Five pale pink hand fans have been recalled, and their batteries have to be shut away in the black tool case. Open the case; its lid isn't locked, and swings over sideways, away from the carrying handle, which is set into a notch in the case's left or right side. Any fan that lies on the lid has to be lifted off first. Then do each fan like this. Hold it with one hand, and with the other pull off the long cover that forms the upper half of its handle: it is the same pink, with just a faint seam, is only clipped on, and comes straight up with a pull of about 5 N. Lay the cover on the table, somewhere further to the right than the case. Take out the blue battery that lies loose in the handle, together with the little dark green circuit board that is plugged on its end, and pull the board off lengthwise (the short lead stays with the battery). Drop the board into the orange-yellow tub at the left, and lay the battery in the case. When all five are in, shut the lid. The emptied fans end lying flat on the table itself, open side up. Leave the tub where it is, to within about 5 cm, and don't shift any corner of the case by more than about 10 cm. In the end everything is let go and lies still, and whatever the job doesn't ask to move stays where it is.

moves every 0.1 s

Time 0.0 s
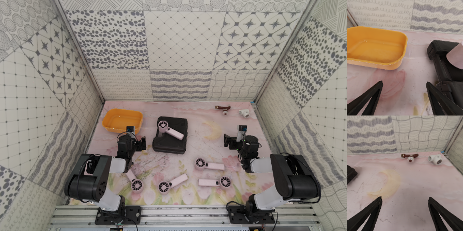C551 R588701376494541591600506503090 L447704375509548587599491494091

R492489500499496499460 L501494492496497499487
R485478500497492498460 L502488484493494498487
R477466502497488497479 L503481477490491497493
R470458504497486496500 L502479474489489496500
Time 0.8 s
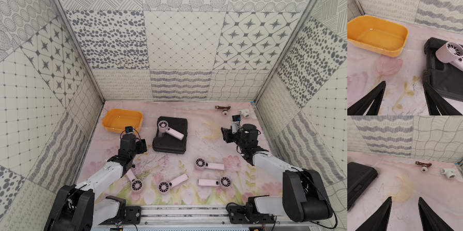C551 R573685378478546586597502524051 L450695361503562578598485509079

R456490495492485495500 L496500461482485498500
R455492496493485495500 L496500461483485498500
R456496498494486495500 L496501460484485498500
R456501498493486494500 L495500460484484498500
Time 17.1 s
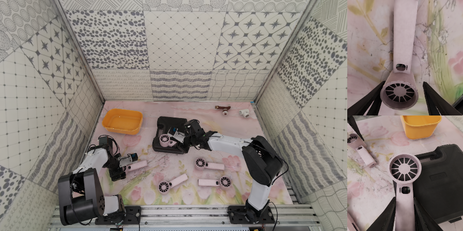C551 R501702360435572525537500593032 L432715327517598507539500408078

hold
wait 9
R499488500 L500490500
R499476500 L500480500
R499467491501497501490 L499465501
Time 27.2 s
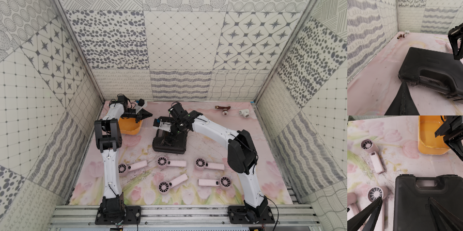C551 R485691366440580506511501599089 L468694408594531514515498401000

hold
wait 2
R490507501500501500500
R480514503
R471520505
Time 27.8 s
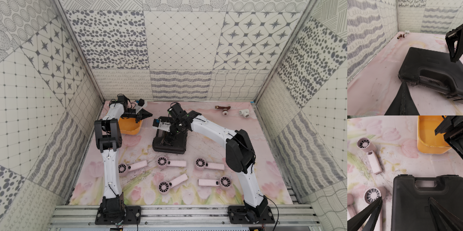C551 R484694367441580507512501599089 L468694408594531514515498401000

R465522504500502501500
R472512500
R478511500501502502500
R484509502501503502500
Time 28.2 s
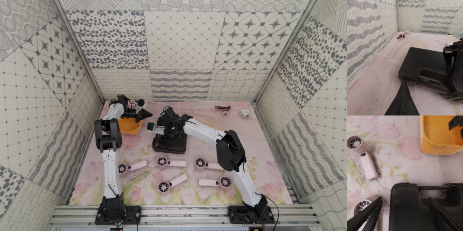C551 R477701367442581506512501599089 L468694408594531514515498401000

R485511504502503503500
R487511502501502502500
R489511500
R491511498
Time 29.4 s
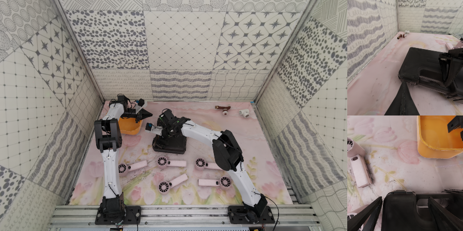C551 R473705370438578509513499599089 L468694408594531514515498401000

R501516493498501497500
R502515493498500497500
R504515493498500496471
R504515493498500495471
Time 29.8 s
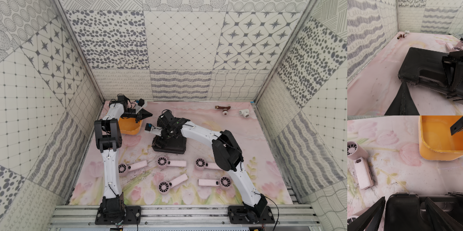C551 R471705368436576507513501599075 L468694408594531514515498401000

R506514497499501494483
R508514500500502494488
R508514499500502494488
R508514499500502494488
R508512499500502494490
R508510500500502494490
R508510500500502494490
R508510499500502494490
R508510500500502494490
R508510499500502494490
R508510500500502494490
R508510500500502494490
R508510499500501494490
R508510499500502494490
R508510499500502494518
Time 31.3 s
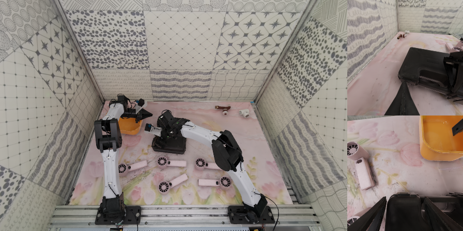C551 R471705368436576507513501599074 L468694408594531514515498401000

R508510499500501494518
R508510499500501494514
R507510495498500495500
R507510495498500495500
R507510495498500495500
R507510495497500490500
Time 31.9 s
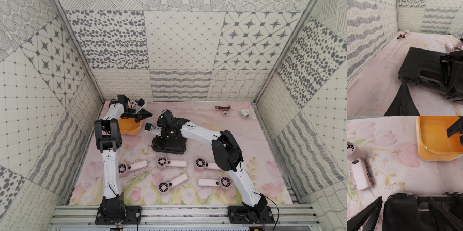C551 R471705370436576510514499599088 L468694408594531514515498401000

R507509495496500486500
R506508496496500482500
R507508495496499481500
R509511494497499484500
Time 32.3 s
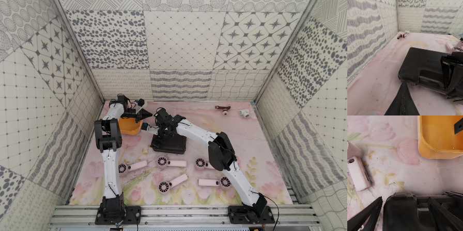C551 R470705370445583509514499599089 L468694408594531514515498401000

R511514493497499489500
R513514493497500492500
R514513494496500493500
R514513494496500493500
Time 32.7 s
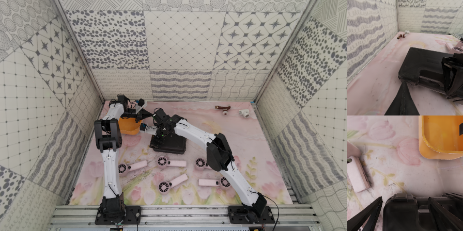C551 R469705370447584510514498599089 L468694408594531514515498401000

R514512494496500493500
R514512494496500493500
R515513494496500493500
R514512494496500493500
R514512494496500493471
R514512494496500493471
R514511497498500493484
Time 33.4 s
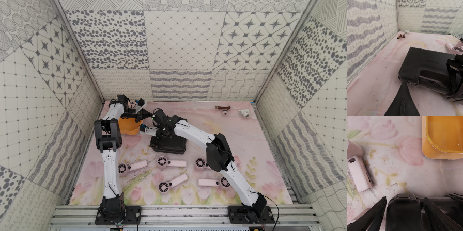C551 R468706368447585508513499599072 L468694408594531514515498401000

R513511498498500493489
R513511498498500493489
R514511499498500493489
R514509499498500493490
R514507499498500493490
R513507498498500493490
R513507499498501494490
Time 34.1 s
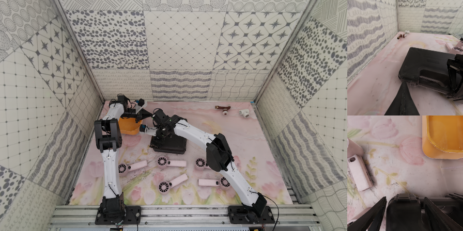C551 R469706368448585507512499599072 L468694408594531514515498401000

R512507499498501494490
R512507499498501494490
R512507499498501494490
R512507499498501494490
R512507499498501494490
R512507499498501494490
R507497500499501497506 L500500500500500500506
R502487500500500500500
R505477500501500504500
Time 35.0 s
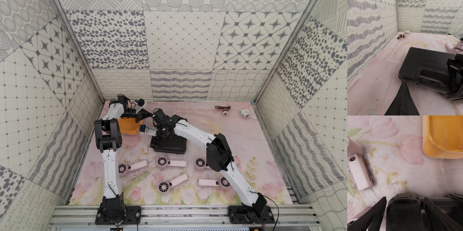C551 R469706368448585507512499599072 L468694408594531514515498401000

R507467501501501509500
R511457501502501514500
R511447501503501519500
R511438504504502525500
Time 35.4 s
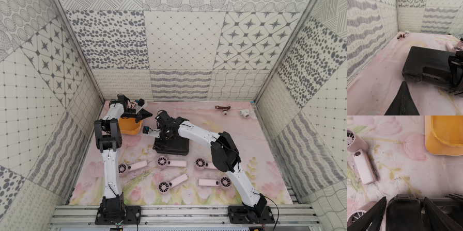C551 R474705365445583507511499599072 L468694408594531514515498401000

R509428507504502530500
R506421509505502534500
R498425511504502529500
R498424510504502531500
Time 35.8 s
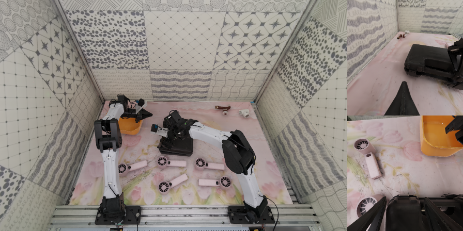C551 R480699365434574508512500599072 L468694408594531514515498401000

R498428509504502531500
R502427507505501534500
R499432508505501533500 L510503499
R494440508505501532500 L520507498
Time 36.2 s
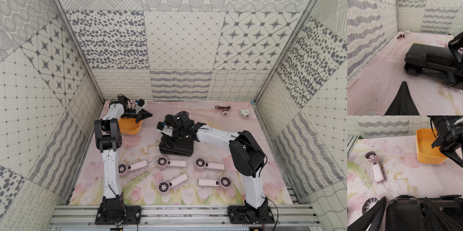C551 R482694364421560510513500599072 L468695407594531514516497401000

R492446509504501526500 L530509498501501500500
R492447509504501521500 L535507501502502501500
R492446509503501517500 L527503505504501501500
R493447508503500516500 L521503506503500501500
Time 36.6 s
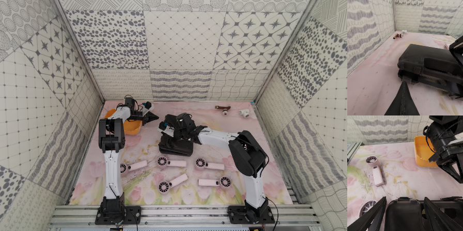C551 R482694365417554512514500599072 L478698405595531511513496401000

R494448507503499515500 L516503505503499501500
R494449506503499514500 L516503505503499501500
R494451505503499513500 L516503504
R493457503504498511500 L515499504
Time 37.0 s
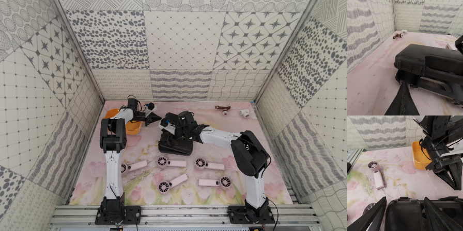C551 R482689367414549513517503599072 L482699405594531511513496401000

R492466501505498509500 L513496504
R491475500506497506500 L510493504
R492483499506497504500 L510492503
R493488499505497503500 L510492503
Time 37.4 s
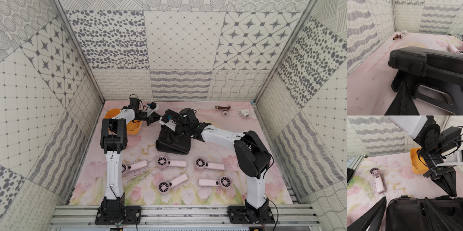C551 R482683368412545514517503598072 L485698405594531512514497401000

R495493498505497502500 L509495502
R496496497504498501500 L507497502
R498499497503498500500 L505499502
R499500498 L503499502
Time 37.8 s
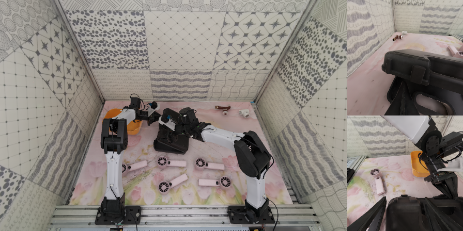C551 R481681368411543513515500599073 L486697405594531512514497401000

L503499502
L503499502
L503499502
L503499501
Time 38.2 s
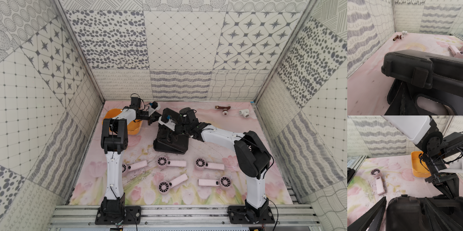C551 R480681367410542513515500599073 L487697406594531513514498401000

hold
hold
hold
hold
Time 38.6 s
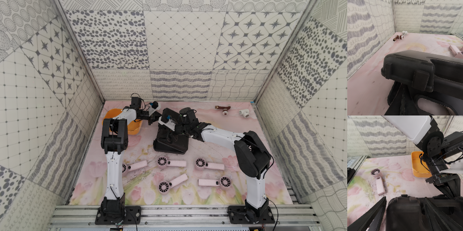C551 R480681367410542513514500599072 L487697406594531513514499401000

hold
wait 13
R500502501500501499518 L499500500499501500490
R500502501500501499518
R501503501498502499512
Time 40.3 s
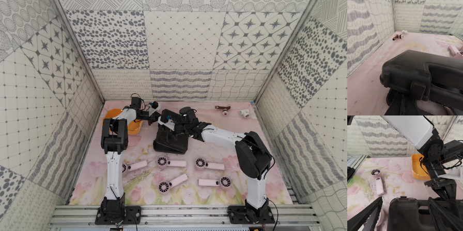C551 R480678367410541513512495599089 L487697405594532512514497401000

R503510502494503499500 L500499502
R503515501493503498500 L500499502
R503515501493502498500
R517508499493502498500 L502502501
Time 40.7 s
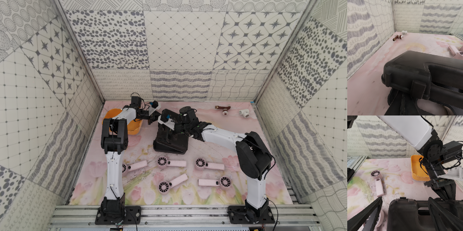C551 R480677367410540514513495599089 L487696406594532512514498401000

R530502498493501498500 L504504500
R532499495494500498500 L505504499
R531486495496499499500 L509497499
R525478491498498500500 L513490498
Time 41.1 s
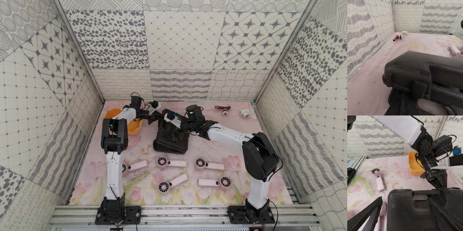C551 R488675369411542516517499599089 L487696406594532513514499401000

R530480487498498500500 L520481496
R537483485498498500500 L527473495
R536489486497498500500 L527469495
R539494489497499500500 L531463495
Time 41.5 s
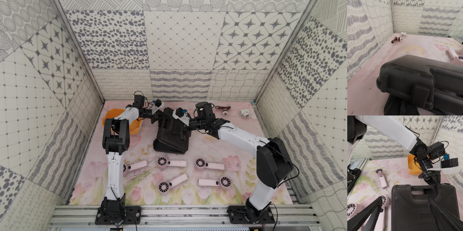C551 R498667367410540518518498598089 L493692405594532511512497401000

R540499487497499500500 L533462496
R544501484496499500500 L535462496
R534501486497499501500 L529468497
R534501486498498501460 L531471498
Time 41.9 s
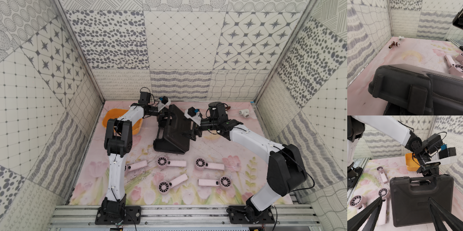C551 R511665366411539521522499597080 L502685403594532509511496401000

R536506485498498501460 L534472499502497500500
R542509484498498501460 L540471499503497500500
R533508486498498501479 L534472499503497500500
R528510486498498502489 L536474500504497500500
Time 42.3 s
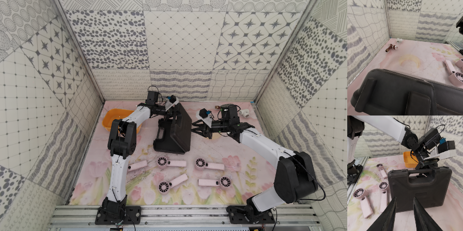C551 R523665364411539524525499597031 L513682401594532508510495401000

R526515486498498502500 L537477501504496500500
R529520485498498502500 L542481500504496500500
R532520488499500503500 L547486499503497500500
R531518488500499504500 L548493499503497499500
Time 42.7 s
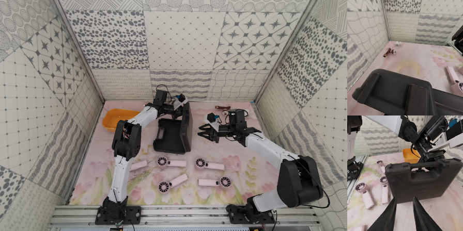C551 R533671362411538526528501596031 L526677399594533509510497401000

R522513488501498504500 L538498501502497499500
R524514489501498502500 L536511503501496500500
R527517488501499501500 L536522506499495501500
R525517488 L531525507498495501500
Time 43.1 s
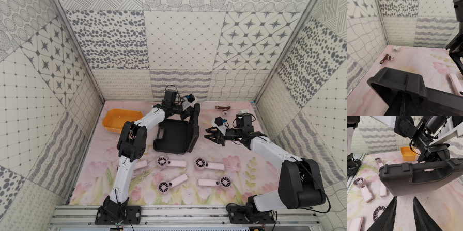C551 R542676361412537529531499595031 L537676397595531509509499400000

R526523486498499500500 L521522507498495501500
R525526485497499499500 L510514508499495501500
R527534484496499499500 L502507510501495500500
R527539484496500498500 L501506510501495500500
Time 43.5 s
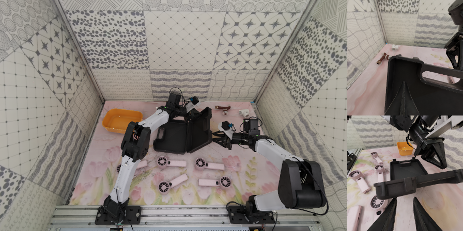C551 R552682360415540534536497593031 L541679397594532509510498401000

R516531485496498500500 L500507510501496500500
R513534486495497500500 L500508509500496500500
R514538487495496501500 L500508507500497500500
R515541486495496501500 L500508505
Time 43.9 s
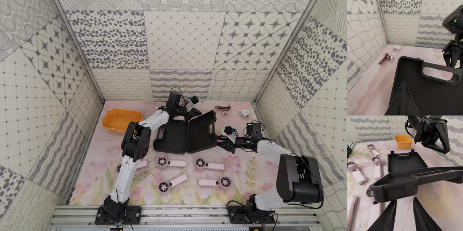C551 R559692359417544534537497593031 L541679398594532512513499401000

R514545485495497501500 L500507502
R510545485496496502500 L500505501
R506539486497496502500 L499503500
R503541488497496502500 L499503499
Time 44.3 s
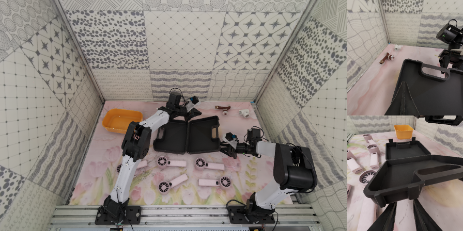C551 R564705358418547533536499593031 L542680399594532513514499401000

R501541489498496502500 L500502498
R499532490498497502500 L500502498
R497528490498498502500 L500502498
R496523491498498502500 L499502499
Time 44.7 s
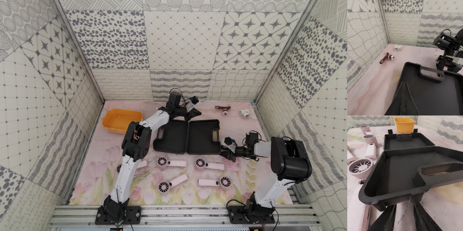C551 R565714357419548532535497594031 L542681399594532513514499401000

R505518491497498502500 L500502499
R514514489496498503500
R521505488497498503500
R524499487496498504500
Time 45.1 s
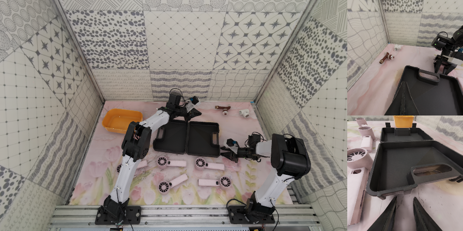C551 R571717358420550534536494593031 L542681399594532512514499401000

R514491484495497505500
R505487481494497507500
R498486480493497507500
R495488483494498507500
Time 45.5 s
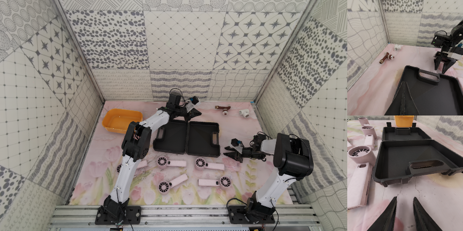C551 R575715357420551532534495594031 L542681399594532512514499401000

R496485488495498507500
R496485490496499507500
R497484490496499507500
R497484490496500507500
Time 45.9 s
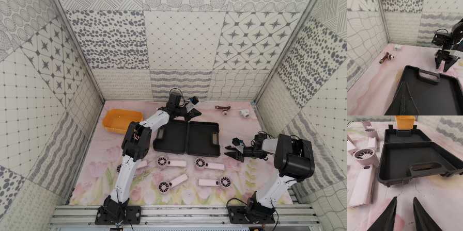C551 R576713356420551531533495594031 L542681399594532512514499401000

R497483490496500507500
R496483491496500506500
R496486491496500506500
R495489492496500506500
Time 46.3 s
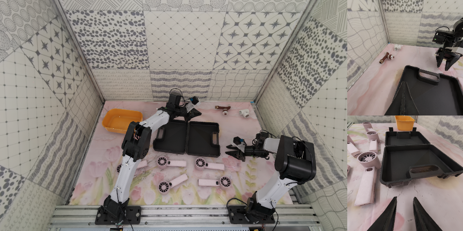C551 R576710356420551531533495594031 L542681399594532512514499401000

R495493491496500507500
R495494492496500507500
R495494492496500507500
R496494492496500506500
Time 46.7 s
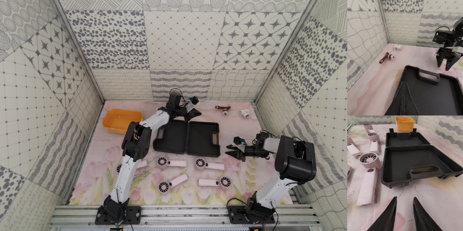C551 R576709356419550531533496594031 L542681399594532512514499401000

R496495493496500505500
R497497495497500504500
R498498497498500503500
hold
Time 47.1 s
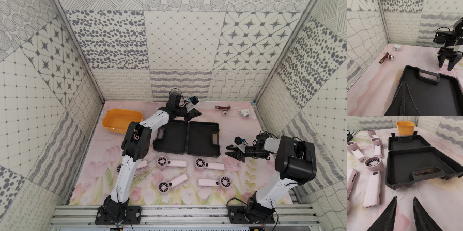C551 R575708354417547529533500594031 L542681399594532512513499401000

hold
hold
hold
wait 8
R499497498500499498500 L498500487499498503500
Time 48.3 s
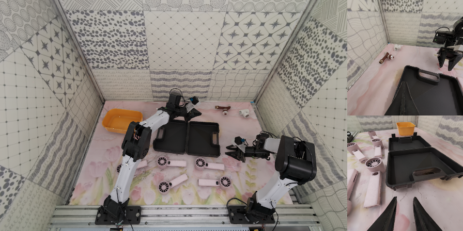C551 R575708354417547529533501594031 L541682399594532512513498401000

R498493495500498497500 L496500475498496506500
R496489493500497496500 L495495464498494508540
R495485490499496495500 L499472462503493506540
R494482489500495495500 L500456463507493505540
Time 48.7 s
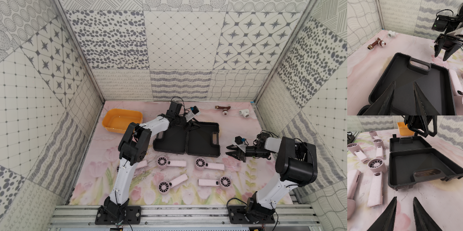C551 R575705353417548528532500595031 L539691386589544510517489402042

R493482487499495494500 L499456466508492505540
R491484485498494494519 L496466468506490506532
R491486483498494494519 L495476468504489507513
R490487483498494494511 L494481467502489508500
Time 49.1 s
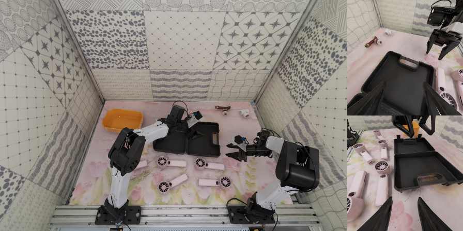C551 R573700350418551525528499596048 L538687372585551515522492403077

R490489481498495494500 L494480467502489508500
R489491480498495494500 L493478467502489508500
R489494479498495494500 L492478466502489508500
R489500477497495494500 L492482466502489508500
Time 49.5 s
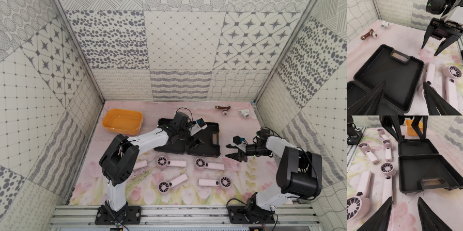C551 R570697347419554522524497597049 L537686359578559519529493404077

R488506475496495494500 L491488466501489508500
R489510475496495494500 L490495467501489508500
R490511477496495494500 L490500469501488508500
R491513479497496494500 L490505472501488508500
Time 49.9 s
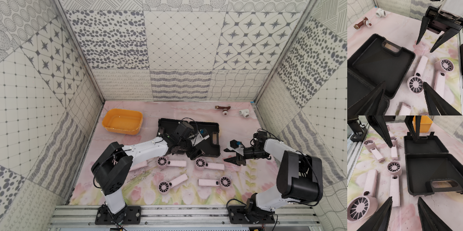C551 R567699341420558516519499598049 L536689346570568522535494406077

R492514481498496494500 L491507476501488508500
R493514483498496494500 L492508482502488507500
R494513487499496494500 L492507488503489505500
R495512489499497495500 L494503492503490503500
